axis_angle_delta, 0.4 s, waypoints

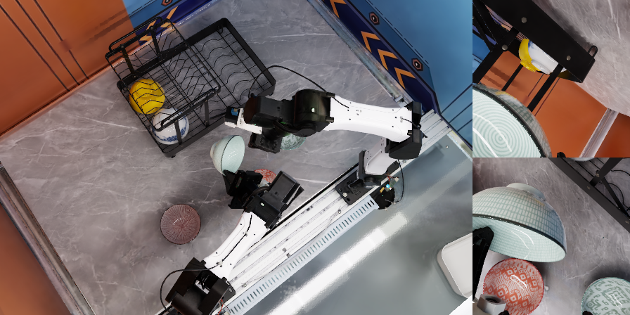R 236 -53 280, 32 28 -90, 64 -77 -1, 39. L 223 45 173, 88 7 -48, -36 76 -55, 5. Camera -53 215 1426, 23 -17 -96, -60 -80 0

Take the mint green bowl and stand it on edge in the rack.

right position: 0.1 0.0 -0.1; rotation: 0.02 -0.60 -0.80 0.5; gripper: 4.0
left position: 0.6 -0.6 2.9; rotation: -0.55 -0.81 0.20 8.0; gripper: 0.0
